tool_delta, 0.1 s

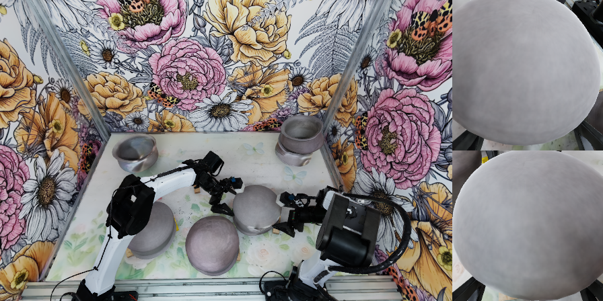R 200 792 377, -76 59 27, 34 2 94, 93. L 36 791 425, 74 61 -29, -29 -11 -95, 93. Camera 862, 0 75 66, 100 0 0

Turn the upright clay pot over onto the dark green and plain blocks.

R502486505505500504500 L512509520497503509500
